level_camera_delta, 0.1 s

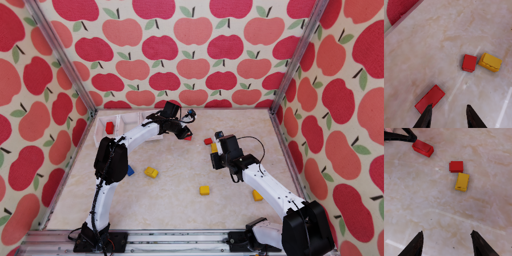R 112 741 447, -20 77 61, 95 2 30, 58. L -28 766 616, 57 74 36, 53 0 -85, 44. Camera 873, -1 77 64, 100 1 0

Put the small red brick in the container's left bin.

R500500500500500500499 L532514493499512498501
